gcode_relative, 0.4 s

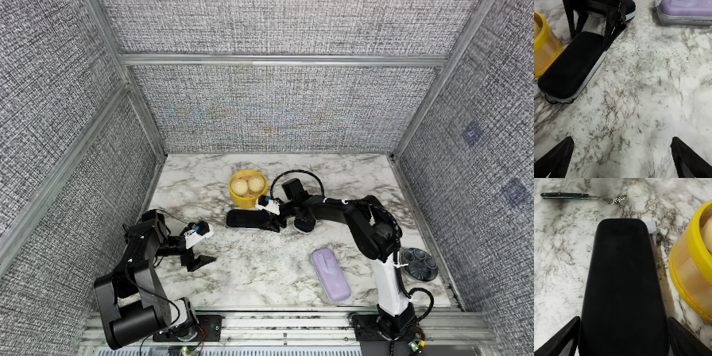R 364 77 41, 5 80 -59, 100 -7 0, 79. L 220 256 105, 26 -74 -62, -94 -34 1, 91. Camera -121 68 877, 64 -1 -77, 0 -100 0

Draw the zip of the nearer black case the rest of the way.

T1 G91 G1 X0.1 Y-2.5 Z-2.5 A-0.4 B0.2 C-0.6 S92.4
T2 G91 G1 X0.0 Y0.0 Z0.0 A0.0 B0.0 C0.0 S92.4
